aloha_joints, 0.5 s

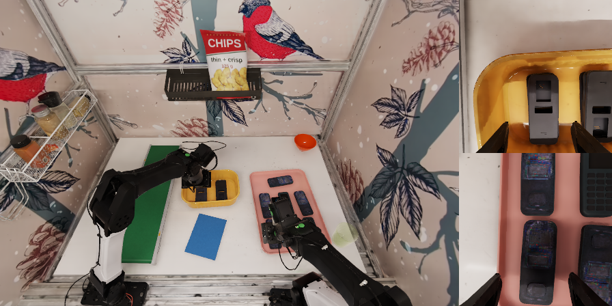R joints 25 56 27 -36 6 13, 211 -229 57, 43 9 -90, 15 -99 -2, 66. L joints -34 117 94 -52 -11 -38, 392 78 81, 32 4 -95, 9 -100 -1, 62. Camera -131 -86 847, 68 4 -74, 4 -100 -1
[-0.591, 2.048, 1.643, -0.904, -0.198, -0.665, 0.70, 0.429, 0.980, 0.480, -0.624, 0.104, 0.232, 0.75]

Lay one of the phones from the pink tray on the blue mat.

[-0.607, 1.982, 1.517, -0.774, -0.207, -0.673, 0.70, 0.456, 1.014, 0.374, -0.471, 0.152, 0.310, 0.74]
